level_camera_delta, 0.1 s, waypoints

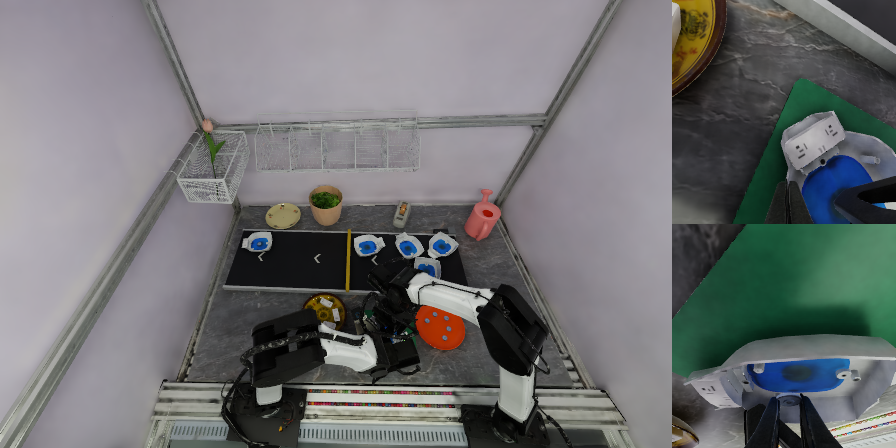R 123 858 298, -19 96 -18, 70 0 -72, 14. L 82 867 287, 1 77 64, 91 -27 32, 3. Camera 894, -2 76 65, 100 3 0

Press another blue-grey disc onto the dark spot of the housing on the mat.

R506513498500500497496 L500500500500499499497
